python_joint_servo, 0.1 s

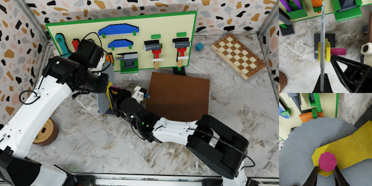R joints 58 115 62 39 16 112, 337 141 148, 73 64 -23, -37 8 -93, 29. L joints -25 92 91 -70 -5 -15, 330 172 218, 34 -6 -94, -15 -99 1, 3. Camera -13 -21 860, 44 7 -90, 3 -100 -6
right.servo_j([1.004, 2.011, 1.088, 0.673, 0.282, 1.952])
right.gripper.move(0.029)
left.servo_j([-0.431, 1.612, 1.596, -1.219, -0.095, -0.268])
left.gripper.move(0.003)

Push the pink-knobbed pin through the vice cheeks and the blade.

right.servo_j([0.987, 2.009, 1.078, 0.660, 0.306, 1.956])
right.gripper.move(0.023)
left.servo_j([-0.432, 1.607, 1.583, -1.211, -0.095, -0.270])
left.gripper.move(0.000)
